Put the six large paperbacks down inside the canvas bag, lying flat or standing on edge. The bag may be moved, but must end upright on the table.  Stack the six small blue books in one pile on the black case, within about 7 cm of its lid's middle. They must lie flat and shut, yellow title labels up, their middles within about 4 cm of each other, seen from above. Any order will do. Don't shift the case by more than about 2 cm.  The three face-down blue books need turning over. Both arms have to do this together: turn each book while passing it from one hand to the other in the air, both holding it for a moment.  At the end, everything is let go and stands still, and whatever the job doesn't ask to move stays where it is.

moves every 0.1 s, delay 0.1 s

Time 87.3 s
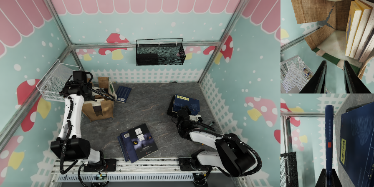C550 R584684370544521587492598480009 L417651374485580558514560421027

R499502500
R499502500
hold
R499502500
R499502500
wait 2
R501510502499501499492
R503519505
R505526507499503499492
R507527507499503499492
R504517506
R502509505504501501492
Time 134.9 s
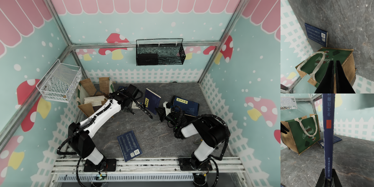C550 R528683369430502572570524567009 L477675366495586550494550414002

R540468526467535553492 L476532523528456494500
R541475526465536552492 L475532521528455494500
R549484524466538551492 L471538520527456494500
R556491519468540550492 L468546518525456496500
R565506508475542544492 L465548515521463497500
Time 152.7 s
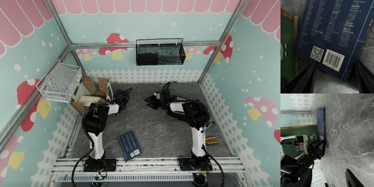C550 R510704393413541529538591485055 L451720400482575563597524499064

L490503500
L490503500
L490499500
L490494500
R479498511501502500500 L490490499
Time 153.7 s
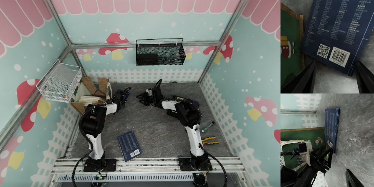C550 R490700401412537531535593490055 L448716398481577561597524499064

R458524535498511498500 L505493505
R469534528497509497500 L509494505
R482546519496508497500 L510494506
R486550515496506497500 L508494506
R493537511497505498500 L508495506
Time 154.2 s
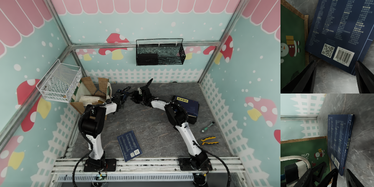C550 R473707411415537538535593488055 L447715398479576561597526500064

R497520508499503499500 L507496505
R498505506 L507496506
R498498507502502500500 L507496506
R498499507 L506497505
R498500506 L504500502
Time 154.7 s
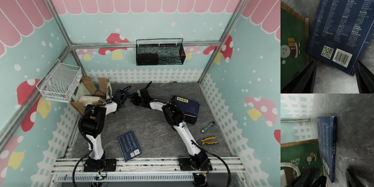C550 R472713412416539538536592485055 L448713400480576562597526500064

R499503504 L502503500
R500508501 L500504500
R500510500 L500504499
R500507499 L500504500
R500502500 L500504500
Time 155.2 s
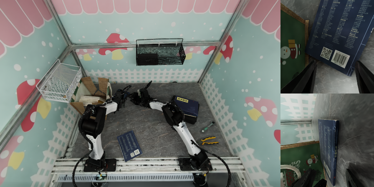C550 R472714413417539540536592485055 L449713400480575563597525501064

R500497500 L500504499
R499496500 L500504499
R500497500 L500503499
R500496500 L500502499
R500497500
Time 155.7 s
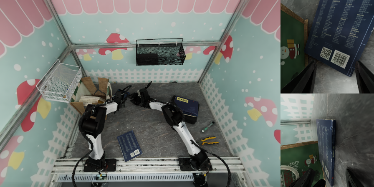C550 R472715413417540540537592485055 L449713400480576562597525501064

R500497500
R500497500
R500497500
R500497500
R500497500 L509500503500506505500
R500497500 L518499506501511510500
R500497500 L523502509502515514500
R500498500 L523502511504517515500
R500498500 L514505512505514513500
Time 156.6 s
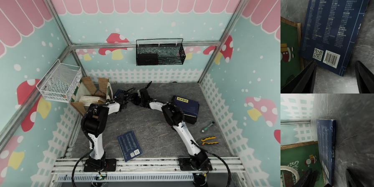C550 R472715413417540540537592485055 L455716400481575563594532490064

R500498500 L506507511505510510500
R500498500 L496508508505505507500
R500498500 L490508504503503504500
R500498500 L483505502503502503500
R500498500 L480505500
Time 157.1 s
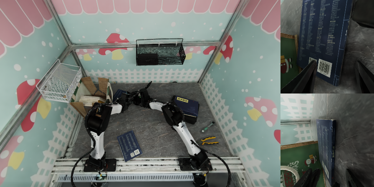C550 R472715413417540540537592485055 L458718403482571568589541482063

R500498500 L475504498
R500498500 L473503496
R500498500 L480503494497501502500
R500498500 L485503492497500502500
R500498500 L484503492497499503500
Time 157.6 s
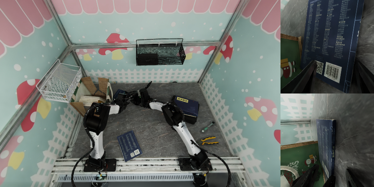C550 R472715413417540540537592485055 L453718405484569571590540481063

L484503492497498503500
L484499492497498503500
R500498500 L484494492497498503500
L485490492497498504500
L485486492497498504500
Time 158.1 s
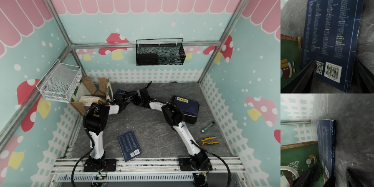C550 R472715413417540540537592485055 L453718404485570570590540479063

L485482495499497504500
L486478497500497503500
L487479500501497503500
L487480502503496502500
L492481505504496502500
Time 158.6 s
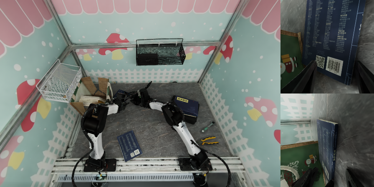C550 R472715413417540540537592485055 L452717401485573567589540476063

L496481506504496502500
L495481506504496502500
L495482506504496502500
L495482506505497502500
L495482507505497502500
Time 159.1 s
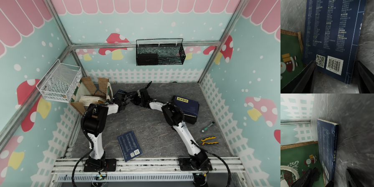C550 R472715413417540540537592485055 L452717401484574566589540476063

L495482507505497502500
L495482507505497502500
L495482507505497501500
L495483507505497501500
L495485506505497501500
L496490505504497501500
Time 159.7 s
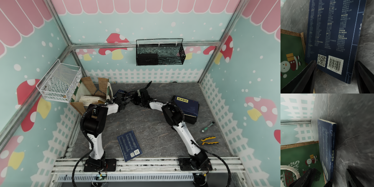C550 R472714413417539540536592485055 L452715401483573567588541477063

L496496503502498501500
L496500502
L496501502
L497501502
L497501501
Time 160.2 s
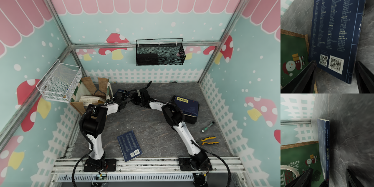C550 R472714413417539540536592485055 L452712402483571568588542479063

L497501501
L497503500
L497503499
L497503499
L497503499
L497503499
R497509501500502500500 L498503499
R494518502500503500500 L498503499
R489517505500503500500 L498503499
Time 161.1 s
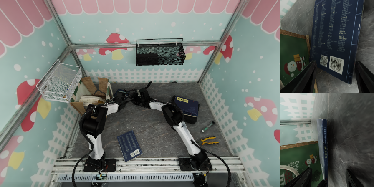C550 R472714413417539540536592485055 L452712403482570569588542480063

R485517507499503501500 L498503499
R482518509 L498503499
R483522509497502499500 L498503499
R485530507495502497500 L498503499
R485533507493502497500 L498503499
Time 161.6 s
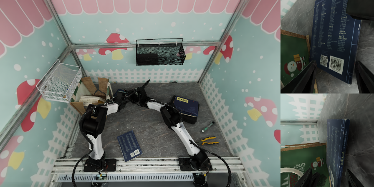C550 R465709415416534543533594490055 L452712403482570569588542480063

R485536506493502496500 L498503499
R485537506492502496500 L498503499
R489538501493501496500 L501504497
R494538497492501496500 L518506496498506497500
R502539496492502496460 L527507496498509495500
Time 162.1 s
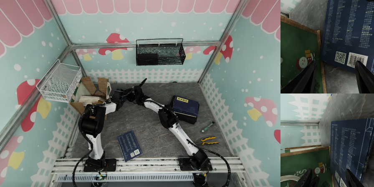C550 R458708419416533544533594491055 L443711404472568568588547489063

R506536498493502496460 L526507497498509495500
R506535500494502497465 L528497487498507495500
R506533500494502497485 L529486477498505496500
R504527501495502498500 L530470458499503497500
R504527500495502498500 L527451445501501497500
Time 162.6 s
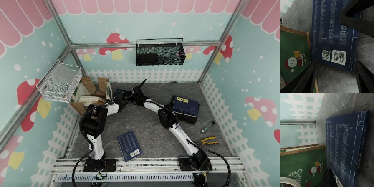C550 R458711418417536543535593488000 L453711400479571568587545481063

R507517499496502498500 L525438438504503500493
R511508498496502498500 L522437437505504503493
R515494497496502499500 L518440440507509510500
R514468498 L516443442509513516500
R518447499502501502500 L515442445511517521500
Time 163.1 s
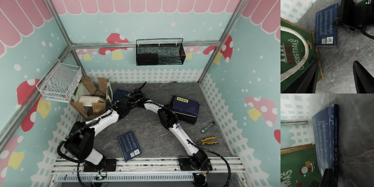C550 R461718415419542541538591482000 L468687378487564576584548474057

R523439499503501503500 L515439447513519524500
R528440497502500503500 L515437449514520525500
R529445494501500503500 L515437450514520525500
R531451486500498504500 L515435452515520526500
R533456477498497505500 L516430453517520525500
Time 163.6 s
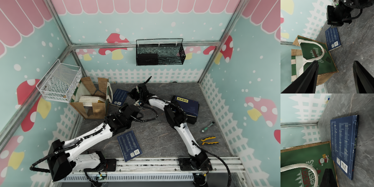C550 R471698413419540543536592483000 L480664357499548588557572461057

R533457471497496508500 L515435462518520524500
R533453470497496511500 L512443471518520525500
R532449469498496512500 L507469497517519524500
R532449468498495513500 L506488517517519521500
R532449468497495513500 L504495519513514513500
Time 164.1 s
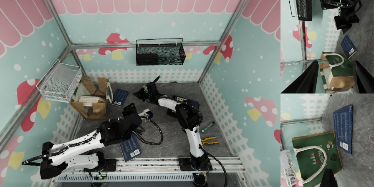C550 R485685401416538539531592477000 L489647345515533593520591465057

R532451467497495513500 L507493510509511506500
R533453467496495512500 L510482502507509499500
R533455466496495512500 L507483500505506495500
R533455465495495512500 L504487499504504495500
R533457464495494512500 L503489498503503495500
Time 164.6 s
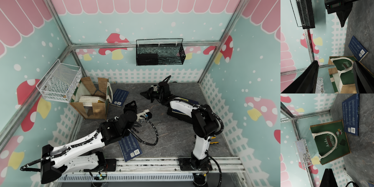C550 R500668388410528534519595474000 L490648349520529594505595470057

R521470475496495509500 L501491498502502495500
R509482486497496506500 L500495499501501497500
R500495495498497503500
R499503498497498501500
R499503499498498501500 L500502500
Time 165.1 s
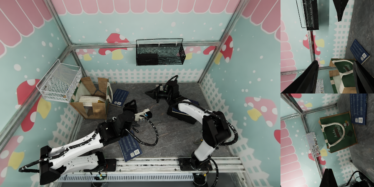C550 R507657381407521531512595472000 L490645349523525594509596472057

R499503499
R499503499
R499503500
R499503501
R500503502
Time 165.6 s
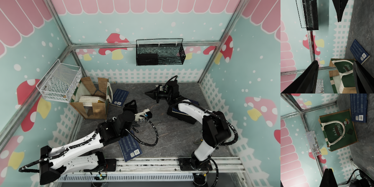C550 R507657380407520529511595471000 L491645349524525594509596472057

R500503502
R500503502
R500503502
R500503502
hold
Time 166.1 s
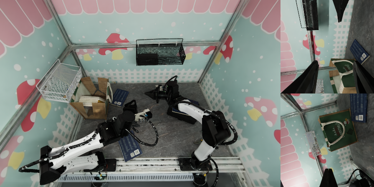C550 R507658380406520529511595471000 L491645349524525594509596472057

hold
hold
hold
hold
hold
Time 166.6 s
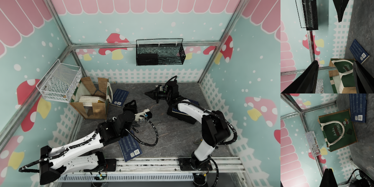C550 R507658381406520529511595471000 L491645349523526594508595471057

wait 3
L487513517495491492500
L474527535490483485500
L464539548486476479500
L464546550485475476500
R488516513503502497540 L468548548485476473500
R477533525506503495540 L469548548485476472500
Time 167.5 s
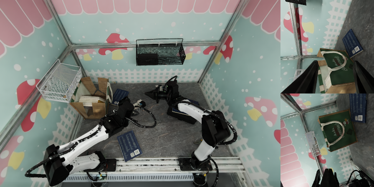C550 R507659381407520529511595471007 L477657364501536593533588466057

R467546536508505492540 L472547547486477471500
R462550538510505491515 L476544547488477471500
R461542539514506492508 L483544543490480473500
R463534542516506493500 L488546540491482475500
R463533543517506493500 L493550536492484478500
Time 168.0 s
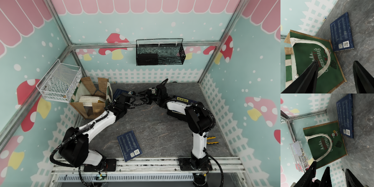C550 R494681393411529534521594473054 L463679383483556581567567468057

R463536543516506493500 L496550536494485479500
R465534536513506494500 L498550536496486481500
R468531530511505495500 L498551537497486482500
R472525523508503497500 L499544533499489485500
R474518519507502498500 L499537529501492488500
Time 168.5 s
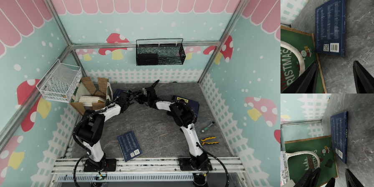C550 R481699407415532542527595484054 L459703395479569569584549477057

R475517516505502499500 L499530524503496492500
R481510510504501499500 L501515518504499494500
R488505504 L503504514504500496500
R494501500 L504496510504501497500
R495497501 L503495508503501497500
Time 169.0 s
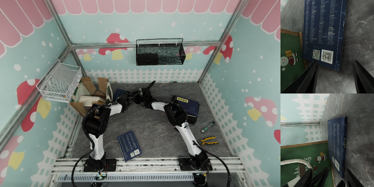C550 R475706412416531545528595487054 L458714400479571567589543482057

R496498501 L502497506502501498500
R495497500 L502498505
R496499500 L501498505
R497502499 L501499503
R498503498
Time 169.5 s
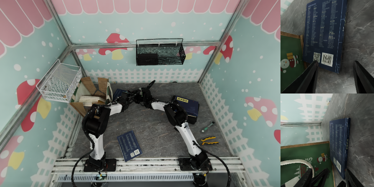C550 R474704413416530545528595489054 L459712402481570569589541483057

R499504499 L500502500
R500504500 L499503499
R501503500 L499502499
hold
hold
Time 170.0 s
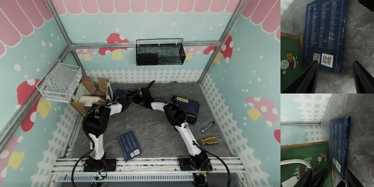C550 R473705412416530545528595489054 L459713402481570569589541482057

hold
R501507501 L496506501504499498500
R500515503499499500500 L492512502509498496500
R498518504 L491519501509498497500
R496518505 L493523499506499498500
R494510504 L495516502504500498500
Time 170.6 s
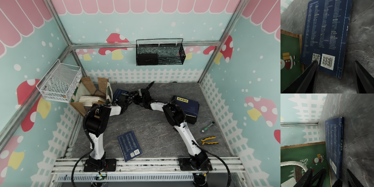C550 R473710413416532545530595487054 L456717402481567572591540486057

R492500504 L494509502504500498500
R491495504 L488507499
R489495502 L484507497
R489499501 L482505495
R489504500 L480504493
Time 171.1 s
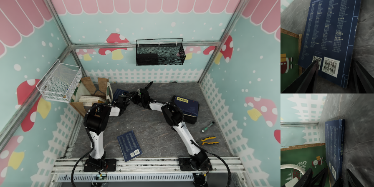C550 R470710415416530545528595489054 L453719404483563576592538489057

R490507501 L484504492498501502500
R491506502 L484504491497500503500
R495505501 L484504491497498504500
R498503500 L484504490496497504500
R499503500 L484500490497496504500
